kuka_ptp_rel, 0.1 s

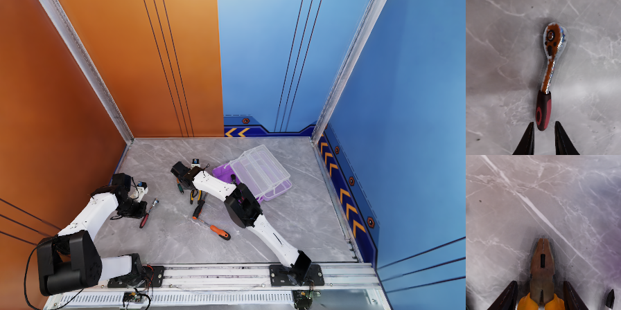R joints 52 151 134 -52 22 49, 411 118 23, 51 3 -86, -1 -100 -4, 47. L joints 10 75 46 -52 4 19, 230 337 68, 16 -3 -99, -14 -99 1, 21. Camera -131 -65 883, 65 0 -76, -1 -100 0

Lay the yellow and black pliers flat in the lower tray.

R: PTP_REL {A1 -0.13, A2 0.23, A3 -0.12, A4 0.41, A5 -0.05, A6 -0.11}
L: GRIP(20.5)
